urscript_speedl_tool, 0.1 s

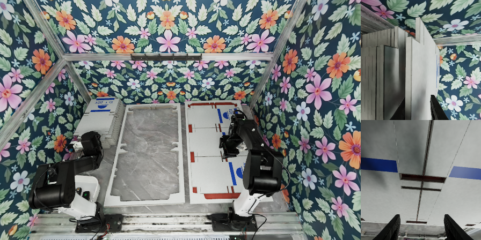R 222 810 418, -29 96 0, 11 3 -99, 59. L -489 786 512, -47 36 81, -2 -92 39, 30. Camera 916, 0 79 62, 100 0 0

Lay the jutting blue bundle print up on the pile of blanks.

speedl(in_tool([0.000, 0.000, 0.000, 0.00, 0.00, 0.00]), a=5) # right
rq_move(91) # right
speedl(in_tool([0.000, 0.000, 0.000, 0.03, -0.01, 0.00]), a=5) # left
rq_move(174) # left
